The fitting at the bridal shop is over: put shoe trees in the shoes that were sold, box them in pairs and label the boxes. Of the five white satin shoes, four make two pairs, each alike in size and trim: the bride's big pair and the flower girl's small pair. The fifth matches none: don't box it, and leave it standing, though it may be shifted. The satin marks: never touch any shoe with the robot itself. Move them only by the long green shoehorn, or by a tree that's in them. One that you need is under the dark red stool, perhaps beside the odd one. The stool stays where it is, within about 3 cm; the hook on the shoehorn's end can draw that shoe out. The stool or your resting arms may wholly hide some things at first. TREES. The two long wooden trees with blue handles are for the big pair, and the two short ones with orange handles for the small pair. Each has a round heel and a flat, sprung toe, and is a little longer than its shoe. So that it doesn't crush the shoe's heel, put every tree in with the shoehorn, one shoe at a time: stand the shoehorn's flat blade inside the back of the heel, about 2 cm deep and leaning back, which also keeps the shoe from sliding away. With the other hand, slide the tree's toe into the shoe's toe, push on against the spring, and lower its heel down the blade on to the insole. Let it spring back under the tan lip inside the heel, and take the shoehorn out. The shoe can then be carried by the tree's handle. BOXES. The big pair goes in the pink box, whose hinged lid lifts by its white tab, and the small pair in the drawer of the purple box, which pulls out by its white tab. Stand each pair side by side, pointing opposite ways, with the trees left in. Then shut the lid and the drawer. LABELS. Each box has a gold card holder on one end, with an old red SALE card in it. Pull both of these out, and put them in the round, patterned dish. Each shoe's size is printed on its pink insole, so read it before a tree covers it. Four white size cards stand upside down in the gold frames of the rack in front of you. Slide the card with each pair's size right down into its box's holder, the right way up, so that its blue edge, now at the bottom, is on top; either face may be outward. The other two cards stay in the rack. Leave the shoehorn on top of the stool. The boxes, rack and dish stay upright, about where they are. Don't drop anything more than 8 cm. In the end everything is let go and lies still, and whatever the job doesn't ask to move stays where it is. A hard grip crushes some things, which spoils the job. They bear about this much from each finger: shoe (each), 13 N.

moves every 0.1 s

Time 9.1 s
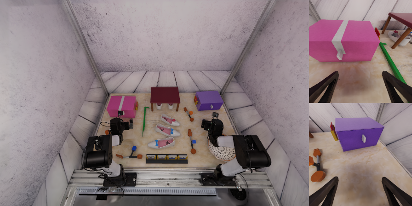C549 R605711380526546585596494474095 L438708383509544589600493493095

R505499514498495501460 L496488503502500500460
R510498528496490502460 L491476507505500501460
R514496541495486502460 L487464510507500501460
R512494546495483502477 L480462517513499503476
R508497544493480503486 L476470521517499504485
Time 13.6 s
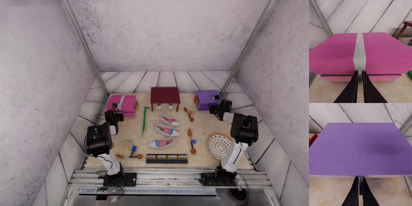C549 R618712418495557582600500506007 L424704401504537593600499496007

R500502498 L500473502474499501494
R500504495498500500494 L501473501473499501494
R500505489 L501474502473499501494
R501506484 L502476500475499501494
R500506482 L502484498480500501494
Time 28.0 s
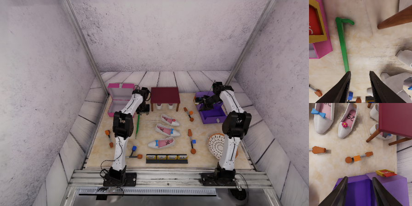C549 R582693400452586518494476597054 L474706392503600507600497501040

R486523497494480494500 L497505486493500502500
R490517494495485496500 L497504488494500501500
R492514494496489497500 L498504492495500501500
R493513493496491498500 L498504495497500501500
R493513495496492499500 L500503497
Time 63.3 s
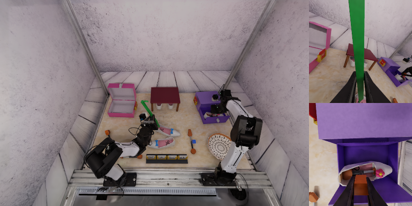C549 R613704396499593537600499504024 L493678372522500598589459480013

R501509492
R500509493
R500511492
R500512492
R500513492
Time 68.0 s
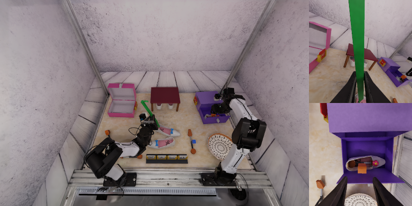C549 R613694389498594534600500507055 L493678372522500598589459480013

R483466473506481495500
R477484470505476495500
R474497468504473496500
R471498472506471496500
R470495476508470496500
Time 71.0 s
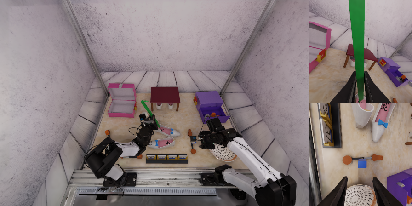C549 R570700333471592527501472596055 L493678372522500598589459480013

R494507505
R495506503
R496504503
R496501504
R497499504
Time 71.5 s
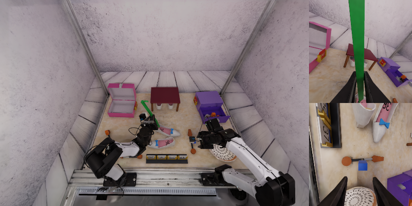C549 R569701333471592527501472596055 L493678372522500598589459480013

R497500503
R497500502
R497500502
R498499502
R499498501
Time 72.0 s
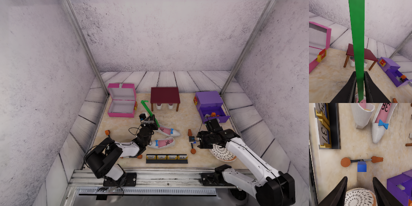C549 R568702334470591528501471596055 L493678372522500598589459480013

hold
hold
hold
hold
hold
R497506505
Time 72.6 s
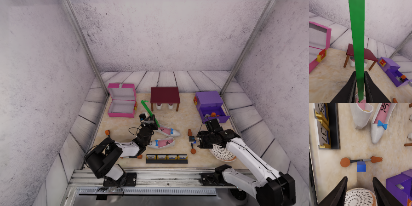C549 R568701334470591529501470595055 L493678372522500598589459480013

R493512510502500501500
R491517513
R491517514
R494510513503501501500
R495508511503501501500
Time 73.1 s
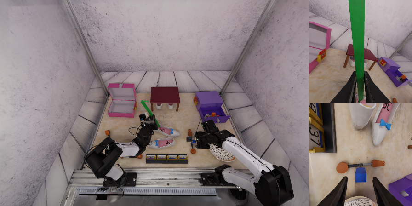C549 R566707336469590529501469595055 L493678372522500598589459480013

R497508507
R497510504500500500500
R498510503
R498509503
R498508502499500499500
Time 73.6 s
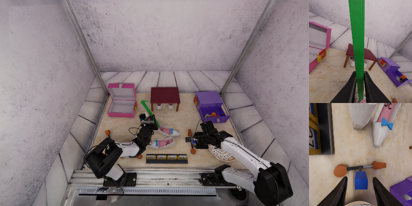C549 R565710337469590530501469595055 L493678372522500598589459480013

R499509501498500499500
R499507501
R500505501
R500503501
R500502501
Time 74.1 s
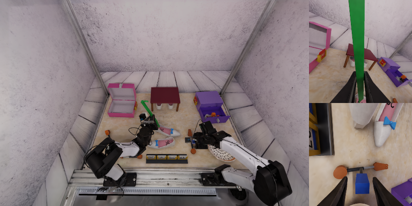C549 R564712337469591529501470595055 L493678372522500598589459480013

R500502501
R501502501
hold
hold
hold
hold
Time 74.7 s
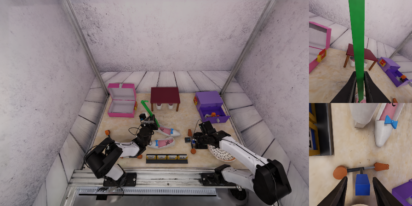C549 R564712337469591528501471596055 L493678372522500598589459480013

R500500501500500500460
R500500501500500500460
R500500501500500500463
R500499500500500500477
R500499500500500500477
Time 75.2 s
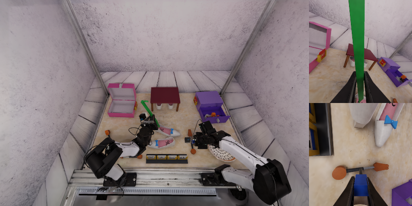C549 R564713337469591528501471596024 L493678372522500598589459480013

R500499500500500500477
R500478499499501500490
R499458499498502501490
R492453505496509505490
R486459508495515509490
R482476505491519511490
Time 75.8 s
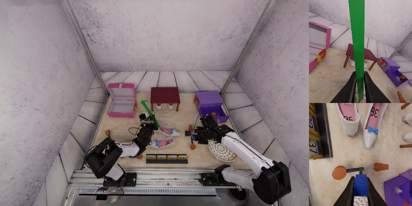C549 R562700341468590530510472595024 L493678372522500598589459480013

R479486504488520512490
R476485507488522514490
R474481510489523516490
R473479512490524517490
R473479512490524517490
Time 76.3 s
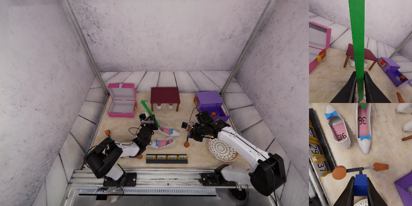C549 R555696343464590526538488592024 L493678372522500598589459480013

R472479513490524517490
R471478514490524517490
R471477515491524518490
R470476516491524518490
R470476516491525518490
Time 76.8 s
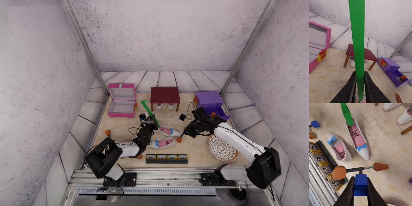C549 R547691348459587526564507577024 L493678372522500598589459480013

R470475517491525518490
R470475517492524518490
R471475517492524518490
R470475518492524518490
R470474518492524518490
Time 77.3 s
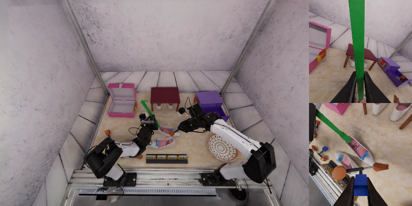C549 R538686352454584528581527553024 L493678372522500598589459480013

R470473519492524518490
R471473519493525518490
R471473519493525518490
R472474519493525517490
R472473521493525517490
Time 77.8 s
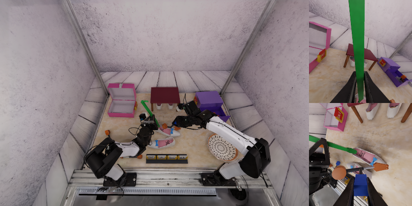C549 R529681357449580532586546523024 L493678372522500598589459480013

R473472522494526517490
R473472522494526517490
R474472521494526517490
R475476522495524516490
R476480522497522515490
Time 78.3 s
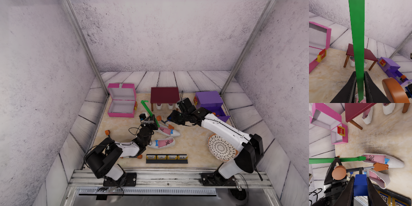C549 R520676362447576537580559492024 L493678372522500598589459480013

R481490518499516512490
R485496514502510508490
R489498511503506506490
R491502509504503504490
R492505507503502503490
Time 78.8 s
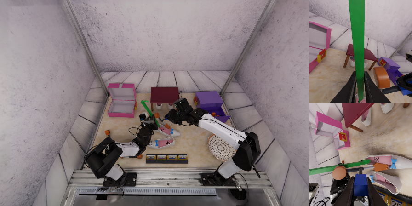C549 R517677365446574541575564482024 L493678372522500598589459480013

R492506506503501502490
R492505505503501502490
R493504504503500502490
R493502504503500502490
R494499504504500502490
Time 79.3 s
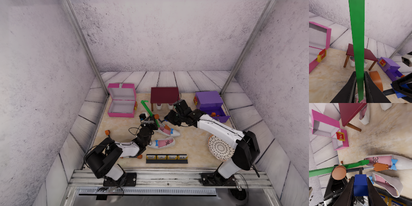C549 R516680365447574540575564481024 L493678372522500598589459480013

R494497504504500502490
R494497504504500502490
R494496504504500502490
R494496504504500501490
R496496503503500501490
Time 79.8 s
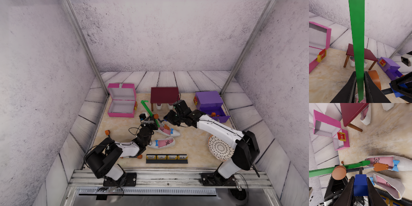C549 R515680365446573541574565483024 L493678372522500598589459480013

R498497503
R499498503
hold
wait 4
R499503500 L496500501
R498507501501499501490 L492499501501499500490
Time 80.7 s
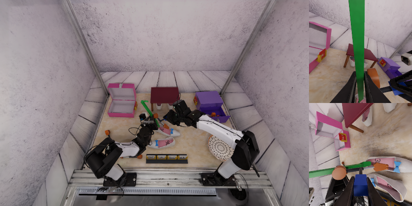C549 R515679366446572543574565483024 L493678372521500598589459480013

R497515503502498502490 L491499502
R497523503503498503490 L490499501
R502533500500499501490 L493501500
R508538497499499499490 L497500499
R507526497 L498500498
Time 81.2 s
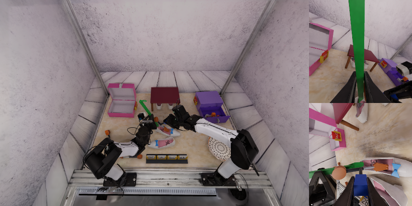C549 R516691365447573542575564483024 L490678372520499598589459482013

R504511500 L498501499
R500499503
R507503500500499494490
R516511495497499486490
R523516493494499479490
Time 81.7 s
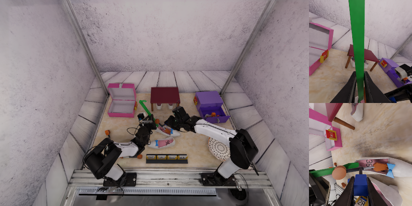C549 R518695364451577541578560482024 L490678372521499598589459481013

R526515493493500476490
R522513495494501476490
R519515493494501475490
R508512495495499479490 L498502500
R503510497496498482490 L499502500
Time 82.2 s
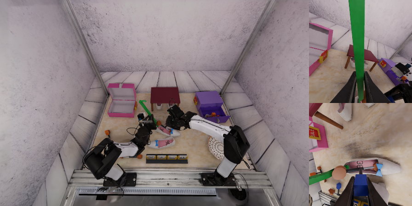C549 R520698365470588537590540480024 L490678372521499598589459480013

R505507497497499487490
R510508495497499490490
R513509493497499492490
R513509494497499493490
R514510493497500492490
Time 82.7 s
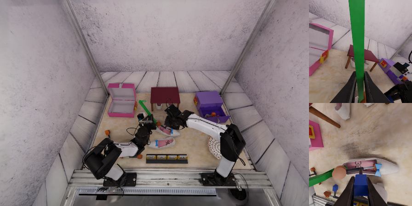C549 R520699365474589536592535480024 L490678372521499598589459481013

R516512492497500492490
R517513493497500492490
R518515492496500491490
R520516491496500491490
R519516491496501492490
R518515491496501492490
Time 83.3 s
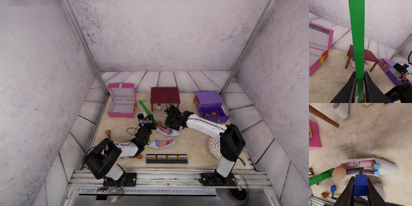C549 R521701365476590536592533481024 L490678372521499598589459481013

R516512491496500493490
R515511491496500493490
R515511491496500493490
R514511491496500493490
R514510491496500494490
R511507492496500495490
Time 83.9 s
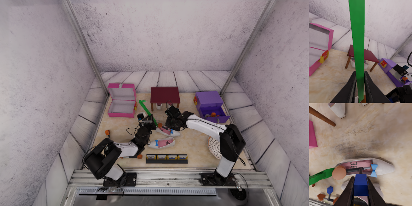C549 R522702364478591536593530481024 L490678372521499598589459481013

R508505494497500497490
R504502496
R502501497
R502501497
R501500498
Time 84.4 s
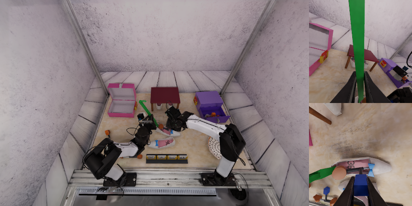C549 R524703363481592534594527481024 L490678372521499598589459480013

hold
hold
hold
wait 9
R500501500500503496490
R500503500499505491490
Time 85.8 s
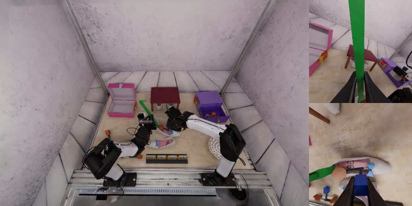C549 R524703363481593533594526479024 L491678372522499598589459480013

R498504501499505490490
R498508504500503489490 L497502501
R504513503500502489490 L497502501
R505514504501501490490 L498502500
R506512504502500492490 L498502501
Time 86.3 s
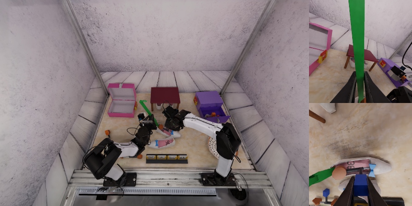C549 R524704362487594531595521475024 L491678372522498598589459480013

R507510504503500494490 L498502501
R507511504502500493490 L498502500
R507512503502500492490 L498502500
R509515501499500486490 L497502501
R512519498497500479490 L498502500
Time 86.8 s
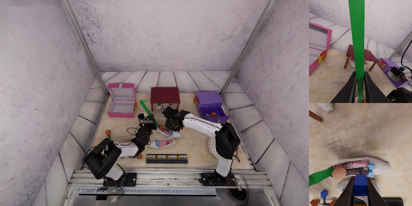C549 R524705362491595530595517475024 L491678372522498598589459479013

R504519501496499477490 L498501500
R497515504498499479490 L497501500
R492506508500499485490 L497501500
R491502509502500490490 L498501500
R493501508503500493490 L498502500
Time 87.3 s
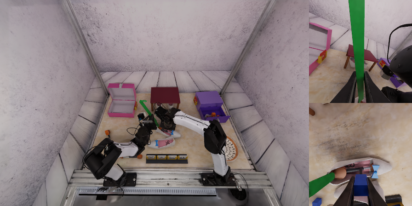C549 R519707363503596526597504475024 L491678372522498598589458479013

R495501508503500494490 L498502500
R492501509504499495490
R493501509504499496490 L499502499
R494502508504499497490
R494503508504499497490
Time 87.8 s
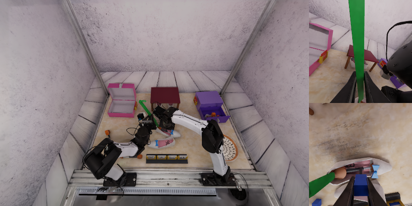C549 R519706363506597525597501475024 L490678372521498598589458480013

R495506507504498497490
R496509505503498496490
R496509505503498496490
R496510505503498496490
R496511505502498496490
R494508507503499497490
R493504509505499498490
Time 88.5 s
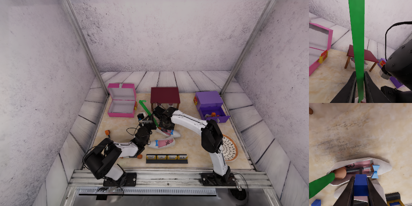C549 R519707363507597525597500475024 L490678372521498598589458480013

R493503508505499498490
R493503508505499498490
R494503508505499498490
R494503508505498498490
R494503509504498498490
R494503508504498498490
R494503508504499499490
R496503507503499499490
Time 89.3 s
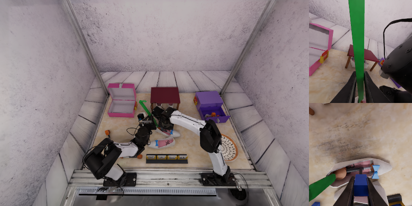C549 R518707364508596527597499475024 L490678372521499598589460481013

R497501505
R498500504
R500499502 L501498500
R501499502 L501498500
R501499502 L501498500
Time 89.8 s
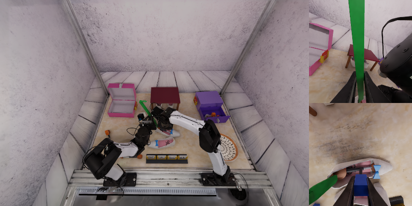C549 R517708365508596528597499476024 L490679372521499598590460481013

L501498500
L501498500
L501498500
L501498500
L501498500
L501498500
L501498500
L501498500
L501498500
L501498500
L501498500
L501498500
L501498500
R500499500 L501498500
L501498500
L501498500
R500499500500500500533 L501498500
R500499500500500500533 L501498500
R500499499500500500528 L501498500
R499501498 L501498500
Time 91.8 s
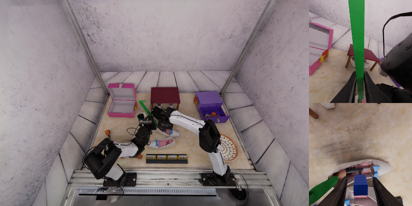C549 R517707366509595530597498476055 L490679372521500598589459481013

R498502497 L501498500
R498502498 L501498500
R498502497 L501498500
R499502498 L501498500
R499502498 L501498500
R500497496 L501498500
R500492493498500500500 L501498500
R502484490498500499500 L501498500
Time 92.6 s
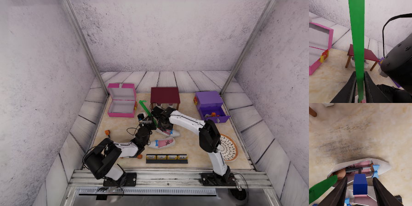C549 R517707365509595529597498476055 L490679372521500598589459481013

R503476488498501498500 L501498500
R501464486 L501498500
R500457483
R498459486500499501500
R497464490502499502500
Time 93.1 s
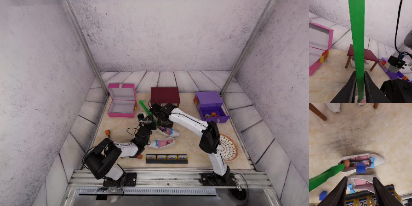C549 R516696362509596528597498476055 L490678372521499598589459481013

R503468495506493501480
R507467499510487501480
R510467503514481502489 L497488501499500500490
R510467508518479504500 L493477502
R508471512519479504500 L487464504500502500490
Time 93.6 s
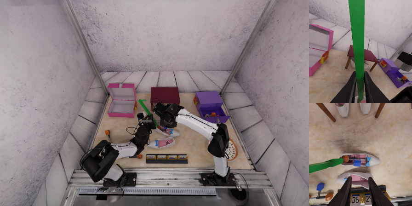C549 R519688360504594534599500489036 L490676372521500598589459481013

R505476516519481504500 L482458506500504500490
R503479517518482504500 L483466506499506502490
R506479519519482504500 L503476510502510507490
R508477519521480504500 L523483514506514510490
R504476516518484504500 L526493512504513510490
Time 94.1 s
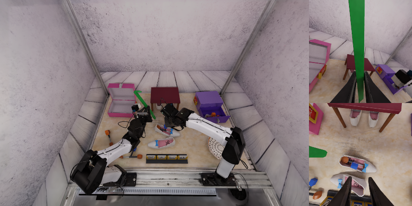C549 R524686362491587549599502515036 L486659376528492596588461472013

R502474516518483505500 L531494513507514510490
R501475516519482506500 L534488513512514509490
R502481512515485505500 L528486512511512507490
R503479512516483505500 L532486511513514507490
R500475513518480507500 L535482510516516507490
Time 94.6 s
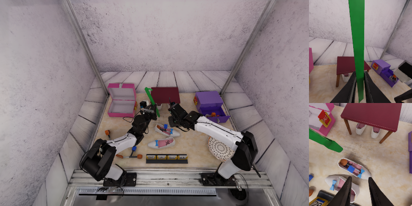C549 R527683365481580557595501530036 L497660381542490590586472457013

R500479510516483506500 L529483509514513505490
R501476510517482506500 L532488508514515507490
R499474511519479507500 L534488507516517508490
R503476511521476507500 L539489509518520509490
R505474511522475507500 L541494509519521510490
